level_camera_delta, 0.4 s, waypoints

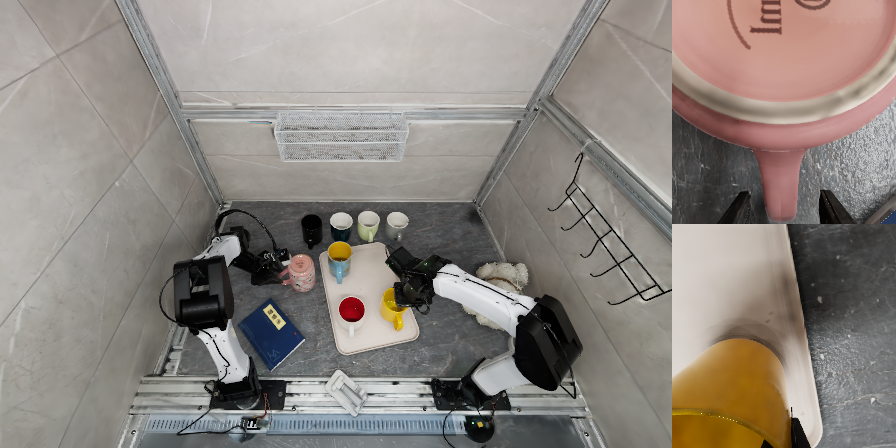R 224 802 357, 4 98 17, 100 -4 -1, 7. L -194 829 456, 60 80 6, 13 -3 -99, 42. Camera 891, 0 77 64, 100 0 0

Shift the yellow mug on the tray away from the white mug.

R500503501500499500493 L504498502504499500501
